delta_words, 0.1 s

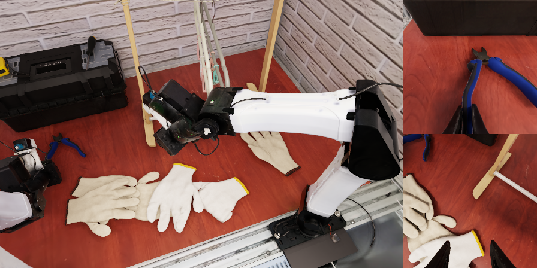R -90 550 389, -47 79 39, 63 0 77, 46. L -468 682 382, -26 52 81, 95 -2 31, 12. Camera 721, 0 81 59, 100 0 0

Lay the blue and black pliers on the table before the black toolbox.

R open 1 L right 11 down 15 away 9 tipaway 4 cw 6 tipleft 2 close 12
